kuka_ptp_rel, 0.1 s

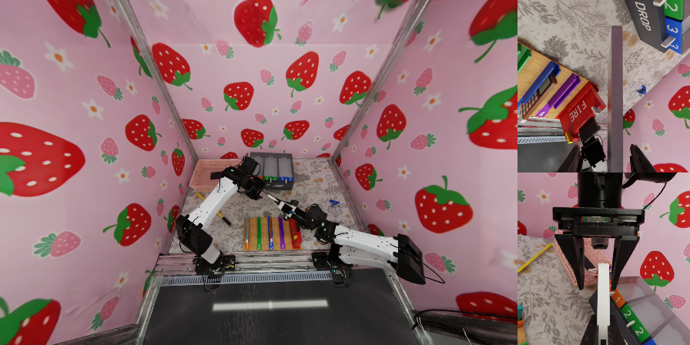R joints 59 59 29 29 9 -30, 215 -11 268, 66 75 -2, 66 -56 50, 9. L joints -32 92 95 -68 25 -82, 271 53 251, 12 -56 -82, 67 -56 48, 42. Camera -119 87 893, 63 -2 -77, -3 -100 0

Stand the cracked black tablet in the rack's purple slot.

R: GRIP(0.0)
L: PTP_REL {A1 -0.28, A2 0.34, A3 -0.32, A4 0.48, A5 -0.19, A6 -0.06}
